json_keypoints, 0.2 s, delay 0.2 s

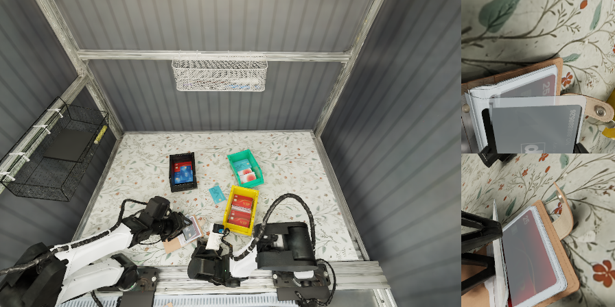R 124 64 34, 74 46 -49, 6 -77 -64, 0. L 177 125 40, 26 -55 -79, 36 -71 61, 55. Camera -131 -49 871, 64 -2 -77, -2 -100 0
{"right": {"points": [35.2, 8.8, 93.1, 123.5, 71.6, 40.6, 124.6, 56.2, 27.9]}, "left": {"points": [145.7, 191.1, 135.0, 190.3, 98.6, 62.5, 163.4, 151.4, 17.0]}}

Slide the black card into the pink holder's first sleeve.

{"right": {"points": [49.7, 20.5, 92.6, 137.1, 84.1, 39.4, 138.4, 68.6, 26.8]}, "left": {"points": [144.7, 191.9, 134.1, 187.8, 102.4, 58.6, 163.2, 151.0, 17.7]}}
